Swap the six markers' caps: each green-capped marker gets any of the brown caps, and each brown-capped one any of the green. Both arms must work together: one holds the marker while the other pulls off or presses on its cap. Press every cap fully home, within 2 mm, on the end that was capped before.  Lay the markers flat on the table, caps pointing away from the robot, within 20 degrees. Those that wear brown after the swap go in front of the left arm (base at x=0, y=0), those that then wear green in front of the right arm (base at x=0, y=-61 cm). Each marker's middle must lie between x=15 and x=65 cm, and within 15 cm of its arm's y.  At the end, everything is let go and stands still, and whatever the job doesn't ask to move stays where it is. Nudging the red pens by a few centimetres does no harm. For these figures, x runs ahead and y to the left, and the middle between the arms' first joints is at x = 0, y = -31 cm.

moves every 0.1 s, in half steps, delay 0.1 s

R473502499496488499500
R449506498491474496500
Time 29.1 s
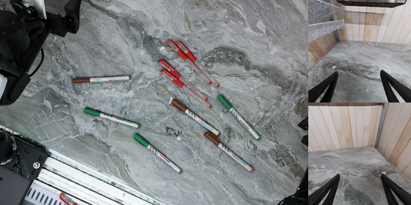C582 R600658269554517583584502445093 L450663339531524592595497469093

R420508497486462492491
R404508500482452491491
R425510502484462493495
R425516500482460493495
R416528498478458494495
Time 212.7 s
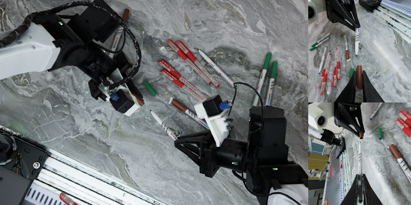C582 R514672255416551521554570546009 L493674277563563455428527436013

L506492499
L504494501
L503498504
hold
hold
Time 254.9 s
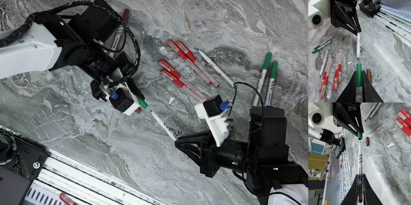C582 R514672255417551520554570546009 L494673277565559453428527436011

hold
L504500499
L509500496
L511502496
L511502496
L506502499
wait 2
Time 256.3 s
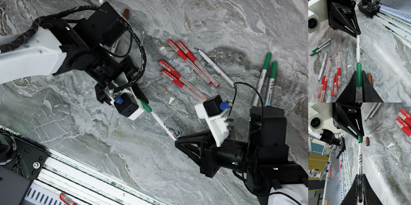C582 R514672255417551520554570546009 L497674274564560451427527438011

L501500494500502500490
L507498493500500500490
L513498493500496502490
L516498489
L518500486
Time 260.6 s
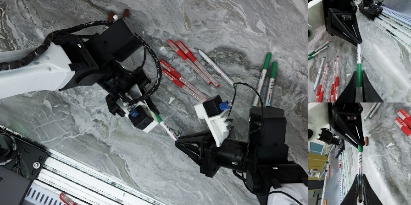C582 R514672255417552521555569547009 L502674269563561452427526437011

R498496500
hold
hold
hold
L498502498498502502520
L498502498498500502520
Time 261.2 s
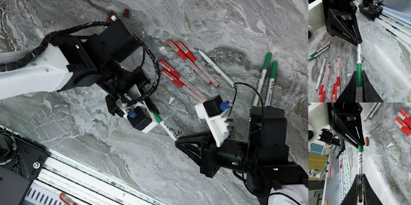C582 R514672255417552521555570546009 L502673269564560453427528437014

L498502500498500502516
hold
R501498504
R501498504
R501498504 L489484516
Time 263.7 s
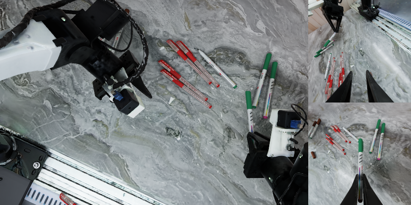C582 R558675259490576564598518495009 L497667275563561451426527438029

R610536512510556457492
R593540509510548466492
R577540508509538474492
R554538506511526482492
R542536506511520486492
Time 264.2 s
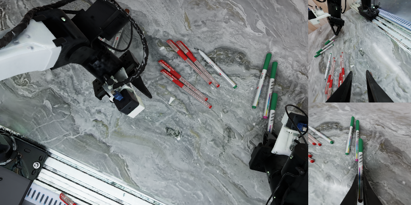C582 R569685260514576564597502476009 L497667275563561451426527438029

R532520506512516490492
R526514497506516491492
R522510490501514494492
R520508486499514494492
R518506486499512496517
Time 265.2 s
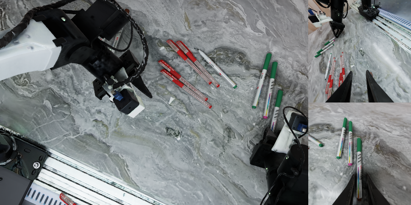C582 R572687261520572567596500471024 L497667275563561451426527438029

R507504495
R505504495
R505480503506502499500
R505458513516502497500
R503446518520500496500
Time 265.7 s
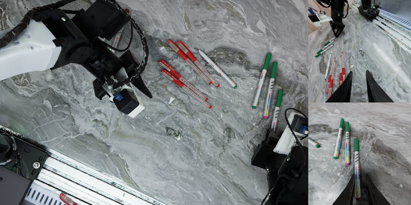C582 R574685261523569568595499469024 L497667275563561451426527438029

R501448518520498496500
R494454513509482496500
R490456512502468498500
R476458523496452499500
R457458539496440499500
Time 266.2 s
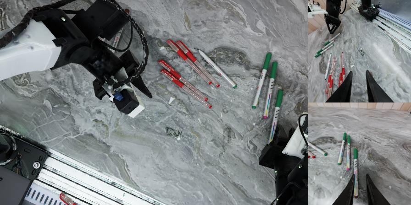C582 R576677263521564574596499474024 L497667275563561451426527438029

R444464545493434497500
R438472540491432498500
R440478538490432500500
R440478538492432500500
R440480538492432500500
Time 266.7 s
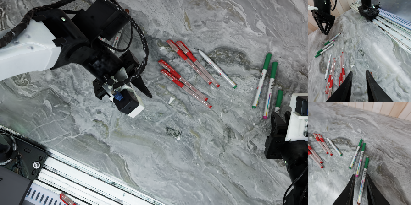C582 R569671272496567574600498508024 L497667275563561451426527438029

R437484534494432499500
R435488535494432501500
R433492533494432501500
R433494533494432503506
R431496534494430503506
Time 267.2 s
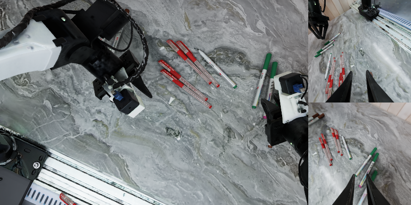C582 R562671280474572565592497540026 L497667275563561451426527438029

R432502527496436503500
R437504520497446505500
R443506511497456507500
R452504507499468506500
R461502508501478506500
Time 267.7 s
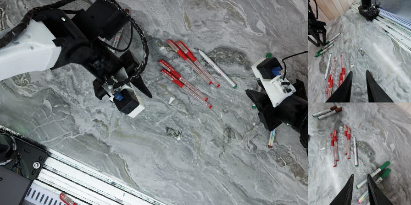C582 R556674286460574554579498561029 L497667275563561452426527438029

R465502507502484508500
R467502510502486508500
R470504512503488507500
R470502514503488507500
R472496513505490507500
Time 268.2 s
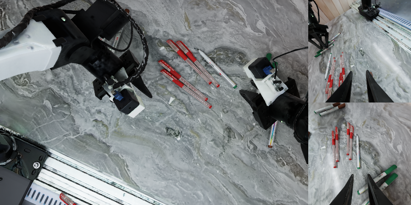C582 R554677286458575551577499564029 L497667275563561452426527438029

R475494509503490507500
R477492506503490507500
R478494504502490508500
R478494502502490508500
R478492502502490508500
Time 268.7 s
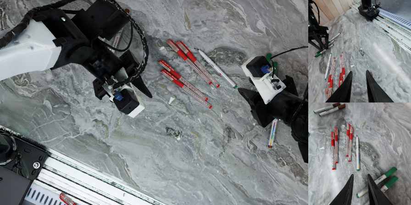C582 R553677287457574552576498565029 L497667275563561452426527438029

R480490504501492506500
R486490503501494504500
R492494502
R497500496
R499502496
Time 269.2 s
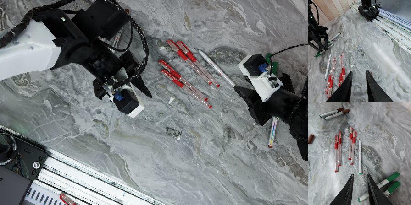C582 R550676288453572551574500568029 L497667275563561452426527438029

hold
hold
hold
hold
R493510516
R483520528
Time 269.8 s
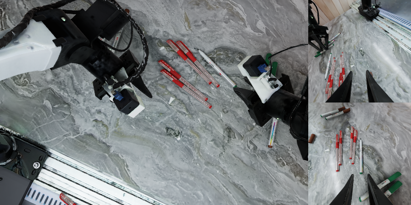C582 R550676288453573550573501568029 L497667275563561452426527438029

R477530539502500500500
R481528540
R491520540506504497500
R500516535507506497500
R503516528507506495500
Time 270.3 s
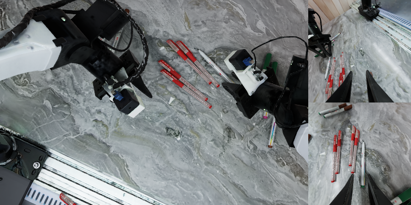C582 R544682293450572548571502571029 L497667275563561452426527438029

R506518519505508495500
R507514515503506495500
R508514511502506498500
R508518509502506498500
R507520507502506498500
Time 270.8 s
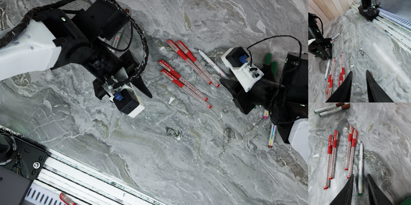C582 R544685295451572549571500571029 L497667275563561452426527438029

R505520507502506498500
R507514503500506498500
R506512501500506498500
R506508499500506498500
R506508499500506498500
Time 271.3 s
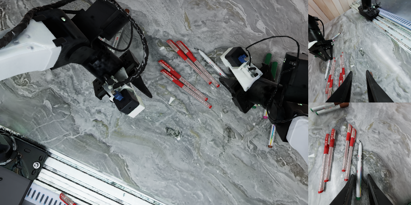C582 R544687296451571550571499571029 L497667275563561452426527438029

R506510497498506498500
R506510497498506498500
R505510495498506498500
R503510495
R501508496
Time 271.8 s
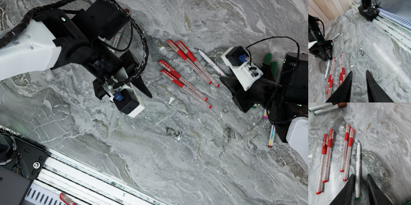C582 R545687296452572551572499569029 L497667275563561452426527438029

R501504496
R501504496
R499504496
R499504494
R499504494
R501504496
R501504496
R501504496
R499504496
R499504496
R499504496498500498470
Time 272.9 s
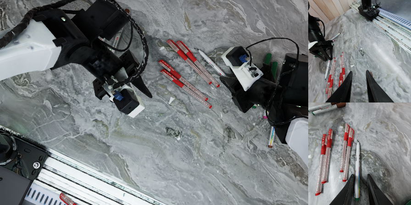C582 R545687296453571552573499568030 L497667275563561452426527438029

R499504496498498498470
R504504497498500498488
R506502499500500498492
R506502501500500498492
R506502499500500498492
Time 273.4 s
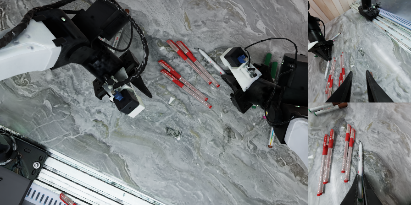C582 R544687296452571551572499569009 L497667275563561452426527438029

R506502501
R504502499
R503472507508502498492
R505442513516502497492
R505430517518502497492
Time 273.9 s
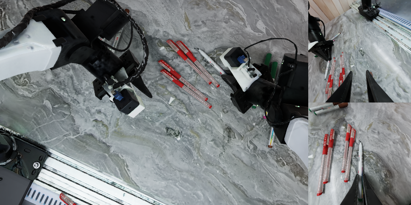C582 R545687296453572551573498569009 L497667275563561452426527438029

R502416520522500498492
R495406527529496501492
R493410528529496503492
R491414528529496505492
R479422508517496513492
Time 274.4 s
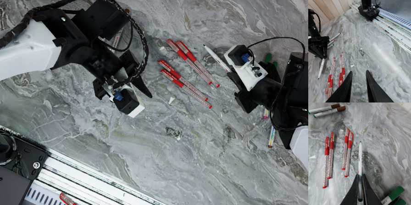C582 R546679296457572555574492567009 L497667275563561452426527438029

R465424486503496524492
R450430463492496534492 L492514500495498507505
R435436445486496541492 L482530501489498514505
R436444453489496539492 L480534502487498517500
R431450446486496541492 L473550499480498524505
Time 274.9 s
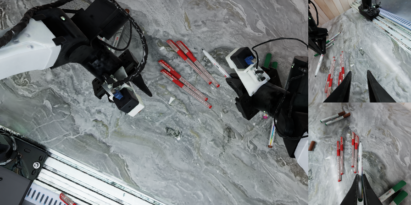C582 R542675288452573549575506566009 L495669276561562451426522436033

R428450444482496544492 L471556497479498526505
R436450453487496539492 L475546499482500522500
R431450450486498541492 L481550497485500517500
R428454444484498544492 L487552496489502514500
R436456453487498541492 L491546498490502512500
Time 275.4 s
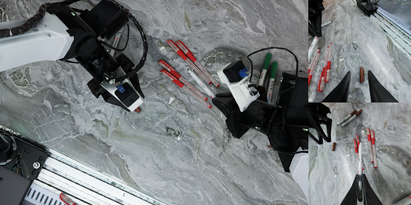C582 R533675276441572537574528561009 L491678276554563445426505433038

R434458452486498543492 L494544499495502507500
R431458450484498546492 L498540502
R437458457487498541492 L500534502
R440458461489498541492 L498536498
R445456470493500538492 L495536495
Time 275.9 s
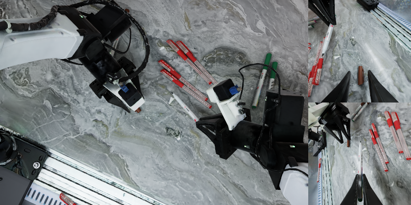C582 R525676264431568526569550553009 L491684276553563444426502433038

R448458471495498538492 L495534495
R451456479499498535492 L495532495
R460454495504498532492 L495528495
R463452499508498529492 L495522495
R465452500509496527492 L493518493
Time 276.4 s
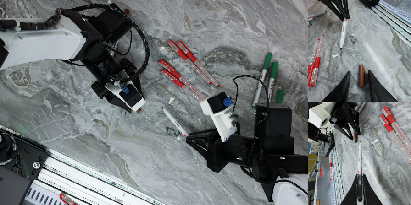C582 R520677257425563521565562544009 L491687276553563444426503433038

R465454499509496527492 L493516493
R467454500509496527492 L492516491497504505500
R467456500509496525492 L492516491497504505500
R467454500509496525492 L493514493
R470454502511496524492 L495508495
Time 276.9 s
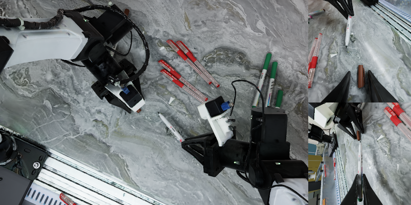C582 R518678254423561519562567541009 L491688276552563443425502433038

R475454507512496522492 L495504497
R478454510514496522492 L495504497
R478454514516494519492 L495504497
R478454512516494519492 L495504497
R480454512516494519492 L498504498
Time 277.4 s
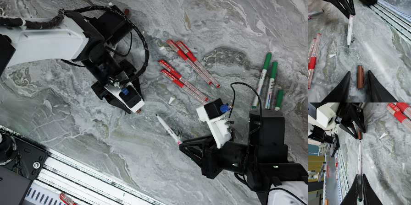C582 R517677253422559518561569539009 L491688275552563442425502434038

R480454512516494517492 L498504498
R482460512513494516492 L498504500
R485472507509496513492
R491482504506496509492 L498504500
R496490503503498506492
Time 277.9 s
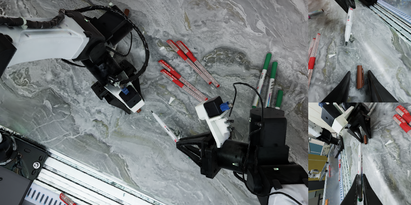C582 R514672254417552520555570545009 L491688275552563442425502434038

R498494502
hold
hold
hold
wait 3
L498502500500498500462
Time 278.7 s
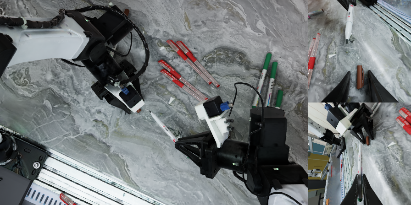C582 R514672254416551520554571545009 L491688275552563442425501434038

L498502500500498500462
L498502498500500500484
L498502498500500500487
L498502498500500502487
L498502498500500500487
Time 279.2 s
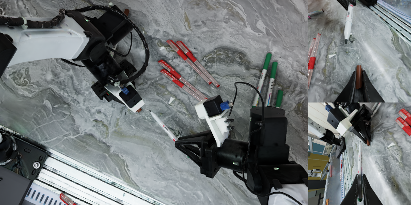C582 R514672255416551520554571545009 L491688275552563442425502434013

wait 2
L505480505507500495490
L510458510514500487490
L513446514517500484490
L519436517519500480490
L524422518517502472490
L523412514516502466490
L523410512515504462490
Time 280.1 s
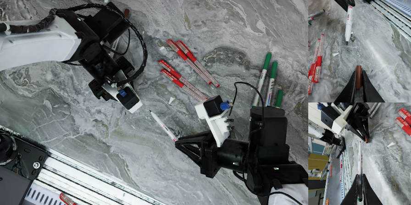C582 R514672255416551520554571545009 L490684277553567449425510435013

L522412510515506462490
L527428505510506468490
L530440496505504473490
L533448490501504475490
L534450487501504475490
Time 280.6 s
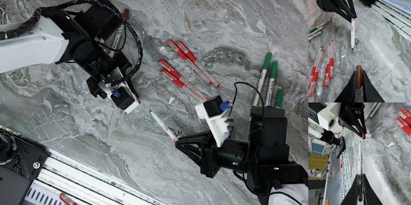C582 R514672255416551520554571545009 L490680278557567452425518436013

L537448489501504475490
L534446496501502475490
L531446500501502475490
L529446501501502475490
L527446501501502475490
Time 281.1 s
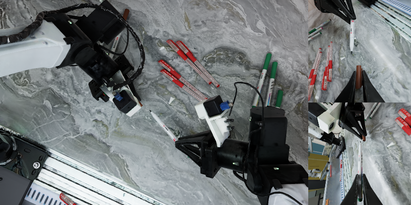C582 R514672255416551520554571545009 L492680277557567452425519437013

L526446499501502475490
L524452497500502478490
L519466494497504484490
L511482494494502491490
L507490497497502494490
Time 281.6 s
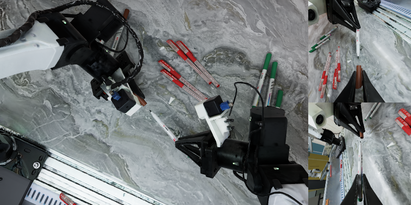C582 R514672255416551520554571545009 L494674277563562453427527438013

L504494501
L503498504
L503498504
L503500504
L503500504
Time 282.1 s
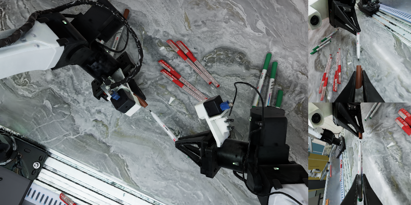C582 R514672255416551520554571545009 L495673277563561452427527437013

hold
hold
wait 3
L503504495
L506504491
L508504488
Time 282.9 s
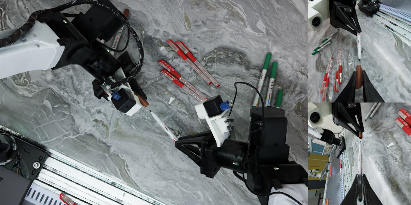C582 R514672255416551520554571545009 L496673276564560452426528438013

L505504493
L497506496
L494506499499496504490
L494508499499496504490
L493508497
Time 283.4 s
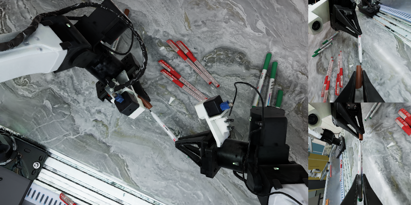C582 R514672255416551520554571545009 L497672276564560452426529439013

L493508497
L491508498
L493506497
L496502499
hold
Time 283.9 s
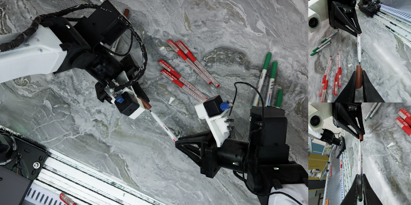C582 R514672255416551520554571545009 L497673275563561452427527437013

hold
hold
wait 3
L501500494500502500490
L502500489500504500490
L504500487
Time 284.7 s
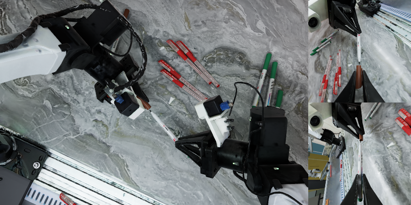C582 R514672255416551520554571545009 L497673275563561452427527438013

L504500487500506500490
L502500491
L503500493
L507500493498496498490
L512500490495490497490
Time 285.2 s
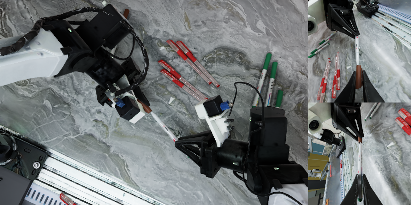C582 R514672255416551520554571545009 L497673273562561451426527439013

L516498487493490495490
L519498484493492495490
L521498482495496497490
L521498482
R499498504 L517496482
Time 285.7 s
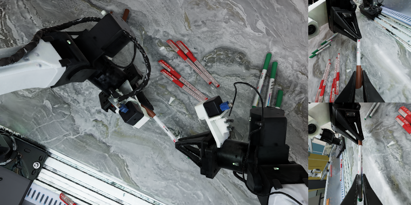C582 R514672254417552519554571545009 L500673270566559453429528436013

R499496506504500499492 L515496485
R500494510506500501492 L511494484495500497490
R499492515510500500492 L512490479493504495490
R499484525516500501492 L517482470490510490490
R496478533525498501492 L519476462487514486490
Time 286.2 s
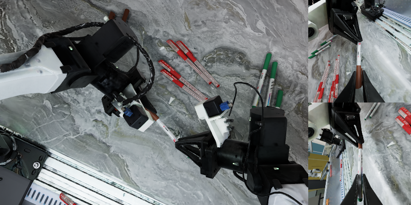C582 R514672254417552520554571545009 L501673269566559453430526434013

R494470544531498502492 L522468455484518483490
R494464552535498503492 L522464447482520479490
R493458560542498504492 L525458438479524477490
R492454565544498504492 L522456435477526478490
R492448573548498505492 L523452428477530474490
